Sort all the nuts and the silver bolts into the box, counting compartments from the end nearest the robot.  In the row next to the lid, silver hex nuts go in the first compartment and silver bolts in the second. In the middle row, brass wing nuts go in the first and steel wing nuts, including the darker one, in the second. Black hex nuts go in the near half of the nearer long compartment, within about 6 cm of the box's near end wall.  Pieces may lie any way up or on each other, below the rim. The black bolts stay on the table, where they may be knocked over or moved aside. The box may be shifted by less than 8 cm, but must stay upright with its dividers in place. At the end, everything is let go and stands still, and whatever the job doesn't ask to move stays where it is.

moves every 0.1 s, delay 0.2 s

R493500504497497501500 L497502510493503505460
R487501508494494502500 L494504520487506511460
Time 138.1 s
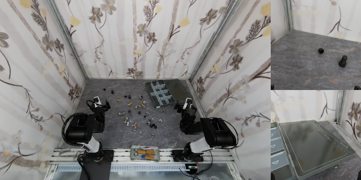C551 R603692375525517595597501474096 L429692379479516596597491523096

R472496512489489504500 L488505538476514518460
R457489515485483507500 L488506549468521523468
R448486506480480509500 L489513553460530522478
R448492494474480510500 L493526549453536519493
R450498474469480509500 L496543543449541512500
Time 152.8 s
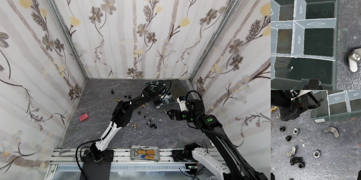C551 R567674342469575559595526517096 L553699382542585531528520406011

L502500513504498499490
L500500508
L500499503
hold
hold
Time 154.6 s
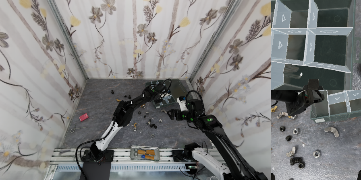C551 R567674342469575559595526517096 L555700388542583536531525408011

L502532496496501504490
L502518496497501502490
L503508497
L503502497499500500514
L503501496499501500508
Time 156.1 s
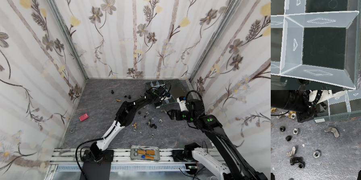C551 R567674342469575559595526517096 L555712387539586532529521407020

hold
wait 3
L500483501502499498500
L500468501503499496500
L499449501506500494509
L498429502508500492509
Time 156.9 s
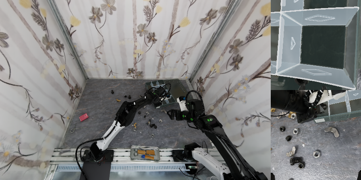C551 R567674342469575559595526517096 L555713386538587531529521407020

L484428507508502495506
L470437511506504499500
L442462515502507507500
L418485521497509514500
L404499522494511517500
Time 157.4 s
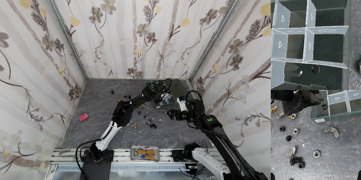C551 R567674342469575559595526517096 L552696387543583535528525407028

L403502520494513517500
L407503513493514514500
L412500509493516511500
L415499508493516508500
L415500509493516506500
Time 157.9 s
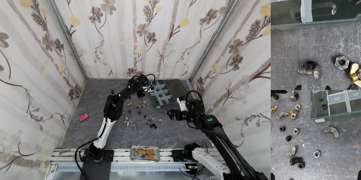C551 R567674342469575559595526517096 L512702402528593524517520403028

L419502508493515504500
L425504508494514503500
L445505505495513501500
L462509501495511500500
L482508494494509500500
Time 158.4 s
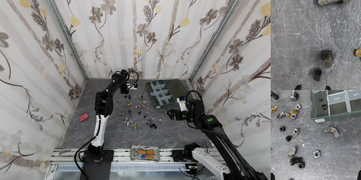C551 R567674342469575559595526517096 L481703410525595518507516402028

L497504492495508499500
L502500492496506499500
L502499493497504499500
L501500493497503499500
L501500493497503499500
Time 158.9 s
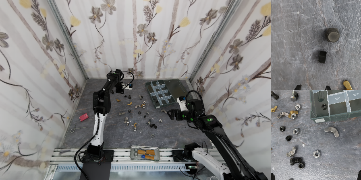C551 R567674342469575559595526517096 L474705411525596514501514401028

L501500495497502499500
L501500497
L500501498
L500502498
L499502499
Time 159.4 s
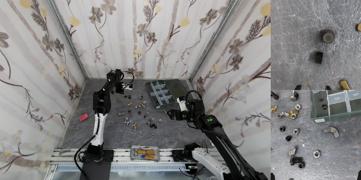C551 R567674342469575559595526517096 L474704410526596511499512401028

L499502499
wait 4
L504507500500503501500
L508512501500506501500
L510520502499508502495
L513526503499508502494
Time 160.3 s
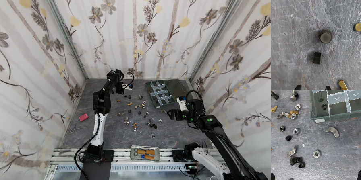C551 R567674342469575559595526517096 L475705409526596510497511401028

L513526505499507501500
L511523506499505501500
L508517508500503501500
L507514507
L505506504
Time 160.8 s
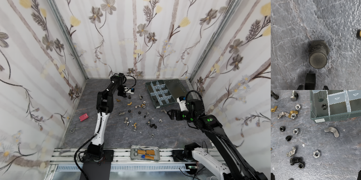C551 R567674342469575559595526517096 L478717409525597503490505401023

L504500504
L502497504
L502497504
L502497503
L501497503
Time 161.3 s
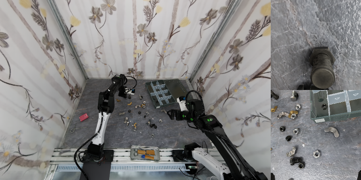C551 R567674342469575559595526517096 L479721409525597502489505401023

L501497503
L501497503
L500497502
hold
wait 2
L499500500500500500477
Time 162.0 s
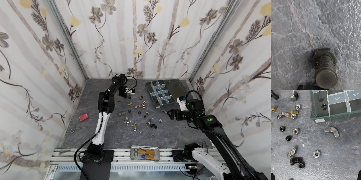C551 R567674342469575559595526517096 L480720410525597503488506401023

L499500500500500500477
L499500500500500500489
L499501500500500500489
L499501500500500500489
hold
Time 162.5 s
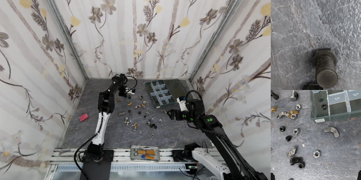C551 R567674342469575559595526517096 L480720410525597503488506401012

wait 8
L499486499501500500490
L499473499504500499490
L502454499507500499490
L506437499511500498490
L524433498512497496490
L541440492511495495490
L563455486509492493490
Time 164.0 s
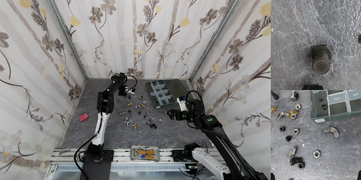C551 R567674342469575559595526517096 L480713409525597506488509401012

L577468482506489491490
L581472483506486489490
L581468487507484487490
L579466489507482485490
L579464492507481483490
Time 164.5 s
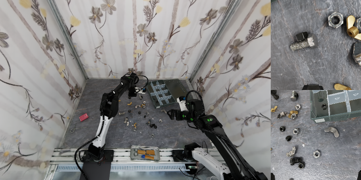C551 R567674342469575559595526517096 L506704399530595511493514401012

L580468491506481481490
L581471491504481480490
L578477493503481480490
L574484496502482480490
L559490503501484483490
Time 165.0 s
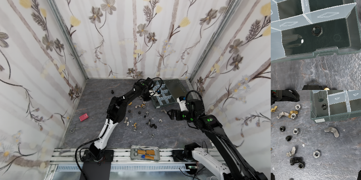C551 R567674342469575559595526517096 L537701388541589518510515402012

L545494506501487486490
L528490511502490489490
L516484514503492491490
L511480515504494492490
L510481514505496493490
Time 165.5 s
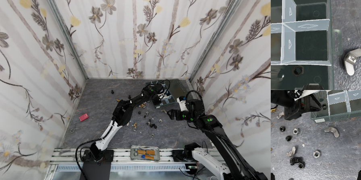C551 R567674342469575559595526517096 L554703382549585520522510403012

L509483514505496493490
L509483513505497494490
L508485512504497495490
L505489509503498496490
L502497505
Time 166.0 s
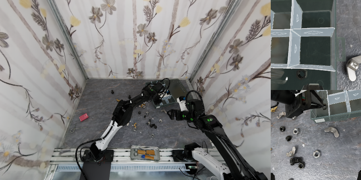C551 R567674342469575559595526517096 L556700384552582524526511404012

L498504501
L497506500
L498506499
L498506498
L498506498
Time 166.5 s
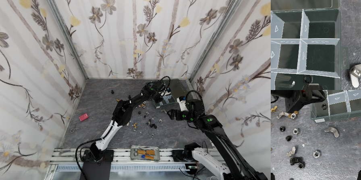C551 R567674342469575559595526517096 L558697386554580527528513405012

L498505498
L499503498
L500502499
hold
hold
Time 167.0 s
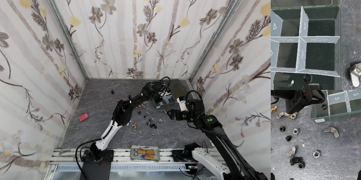C551 R567674342469575559595526517096 L557698386553580526528512405012

hold
L500510499499501502490
L500521499498501503490
L499531499496501504490
L500535499496501505490
L500529500497501504490
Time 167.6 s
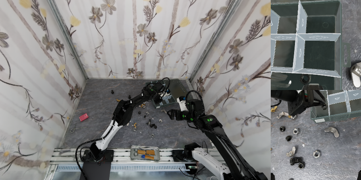C551 R567674342469575559595526517096 L557704386551582524528510405012

L501520501
L503504502
L502496501
L502496501501501500514
L501496501501501500508
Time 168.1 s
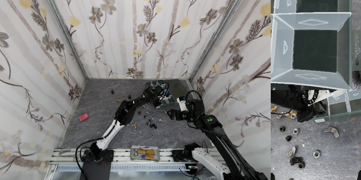C551 R567674342469575559595526517096 L556714385548585521527508404012

L501496500501501500506
L501496500
L501496500
L501496500
L501496500
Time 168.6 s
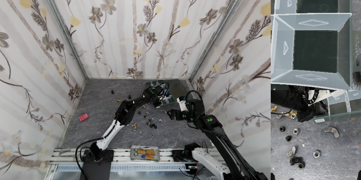C551 R567674342469575559595526517096 L556714386548585521527508404020

L501496500
L501497500
hold
hold
L500502499
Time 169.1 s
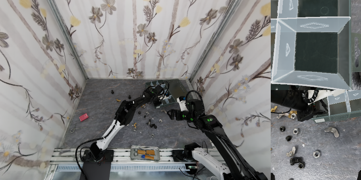C551 R567674342469575559595526517096 L557713386549585522527509404020

L499502499
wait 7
L500486499501500498500
L500471499503500497500
L500451499505500494500
L500432499508500492500
L488424495506498493505
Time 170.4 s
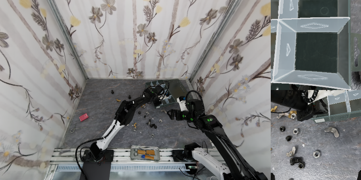C551 R567674342469575559595526517096 L557712386548585521527509404020

L477425492504496494505
L450442484498492500515
L428461479493488505512
R496510501493506504460 L413475475489484507510
R492520503486513508460 L409481474489482507500
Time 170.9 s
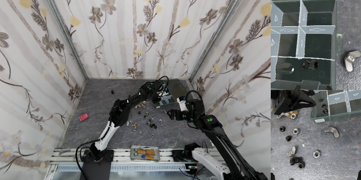C551 R567674342469575559595526517096 L549694382550583525529510405033

R486536506475524511461 L411484472490481505500
R482549508467534513481 L413487471492480504500
R481555509465543512491 L413489470493478503500
R482553510466549510500 L414491470494477502500
R484546511472552506500 L414492471495475501500
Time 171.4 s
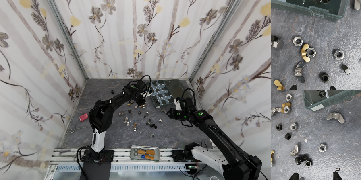C551 R562686342472586543593535490038 L512691373535591521548502413039

R484542512476552503500 L414494471496474501500
R488532511483544501500 L414496470497472500500
R492523508488536499500 L415497469498470500500
R498511504494524499500 L415499468499467500500
R501504502497514498500 L416500468500465499500
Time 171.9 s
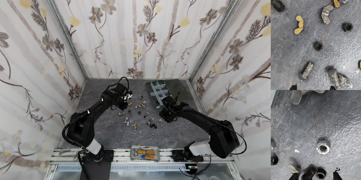C551 R555706345485597520569525432038 L476689363525593526574499433039

R504502499498508498500 L416502467501462499500
R504502498498504497500 L416502467501459499500
R504502497498502497500 L422503468501459499500
R504502497498501497500 L427504470500460499500
R504502496498501497500 L446505475499469499500
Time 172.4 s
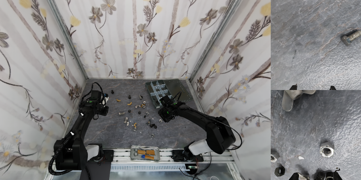C551 R554707346487597520557524421038 L440689353510592538597499477039

R503503496498500497500 L461505480498476498500
R503502496 L482504487498487498500
R502501497 L494503491499493498500
L500503493499496499500
L501503494499497499500
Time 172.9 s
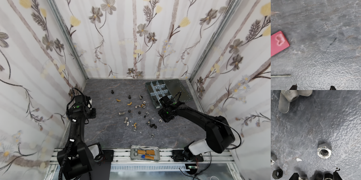C551 R555708346490598519557521421038 L420689347497592539599499511039

L501503494499497499500
L501503494499497499500
L501502495
L501500496
L500500498
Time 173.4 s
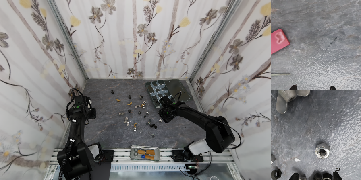C551 R555708346490598518557520420038 L420690346497592538599498513039

hold
hold
hold
hold
hold
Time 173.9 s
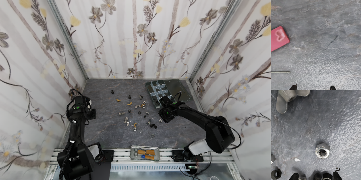C551 R555708346490598518557520420038 L420690345496592538599498515039

R499512500496500498500
R499525500492500495500
R499535500488500493500
R500537499487500492500
R500529500491500494500
R500522500493500495500
R501514499496500497500
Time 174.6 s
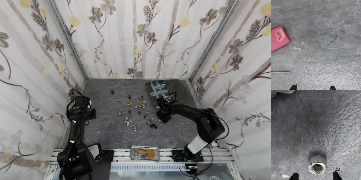C551 R555719345498600504558505419038 L420690345496592538599498515039

R501508499497500498500
R502504498
R502503498
R502504497
R503504496
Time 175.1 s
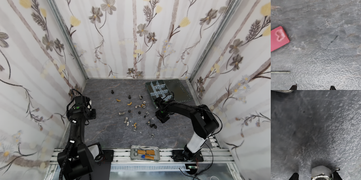C551 R554721346499600503558503419038 L420690345496592538599498515039

R503504497
R502503497
R502502497
R502501498
R502500498
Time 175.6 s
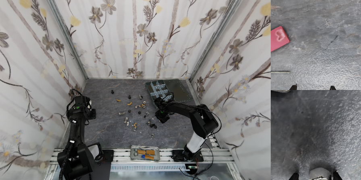C551 R554722346499600502558502419038 L420690345496592538599498515039

R502501498
hold
hold
hold
R501500499500500500463
R501500499500500500463
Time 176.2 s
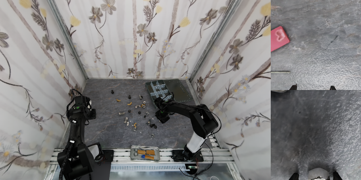C551 R554722346500600501558501419038 L420690345496592538599498515039

R501500499500500500478
R501501499500500500478
R500500499500500500478
R500487499505500503490
R500473500510501506490
R503458507515503508490
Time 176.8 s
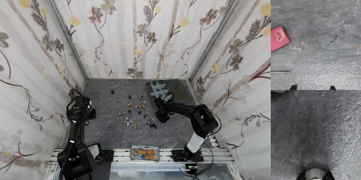C551 R555722346500600501558501419023 L420690345496592538599498515039

R503447518520504510490
R514449538519510507490
R528456553516515504490
R536464569513518501490
R536467577513517499490
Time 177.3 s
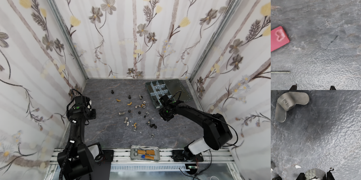C551 R558708350493598518553519417023 L420690345496592538599498515039

R536480579510515497490
R538488578507513496490
R537495574506511495490
R535498569506510495490
R526497553505507496490
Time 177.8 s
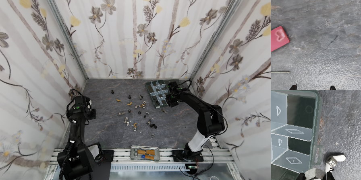C551 R574701378502596529532527409023 L420690345496592538599498515039

R519495541505504497490
R511492525505502499490
R506491516505501499490
R503491511504500500490
R502491511504500500490
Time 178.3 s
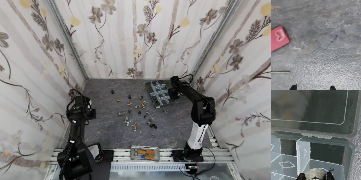C551 R584704393508595530526527407023 L420690345496592538599498515039

R502491511504500500490
R501491512505500500490
R501492511504500500490
R501496508503500500490
R501497506
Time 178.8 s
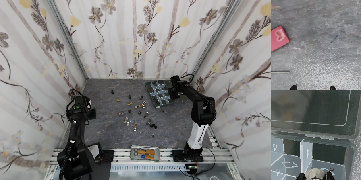C551 R584702394508595531526528408023 L420690345496593538599498515039

R501499503
R500500502
hold
hold
hold
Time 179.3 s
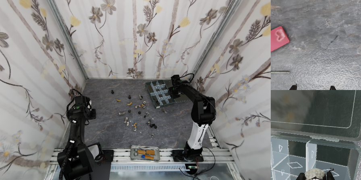C551 R584701396508594533526530408023 L420690345496593538599498515039

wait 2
R502512499497501500490
R505524498494502499490
R505538498490502499490
R504545498489502499490
R501538498491501499490
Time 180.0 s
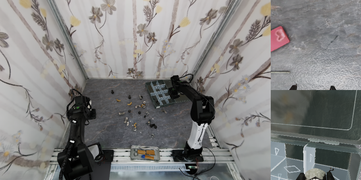C551 R585706396509595530526527407023 L420690345496593538599498515039

R500528499493501500490
R500512500497501500490
R499502502
R500498500500501500514
R500497499500501500508
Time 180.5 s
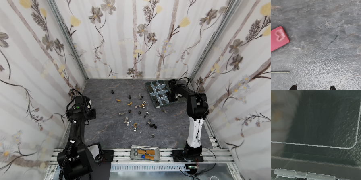C551 R586720395510598519526516405023 L420690345496593538599498515039

R500498498499501500506
R500498498
R500498498
R500500496
R500501496
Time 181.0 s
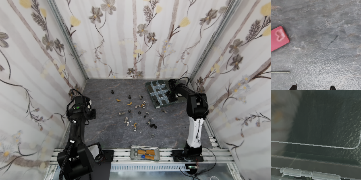C551 R585719396510597520526517405030 L420690345496593538599498515039

R500501496
R500501498
hold
hold
hold
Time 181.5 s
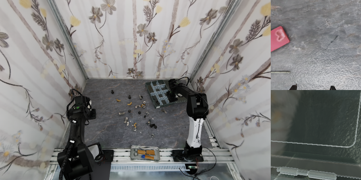C551 R586719395510598518525515404030 L420690345496592538599498515039

hold
R500486500504500501500
R499472500507500501500
R500453501512500501500
R500436501516500502500
R492436496515497502495
R485447489512494502495
R464472473503486501500
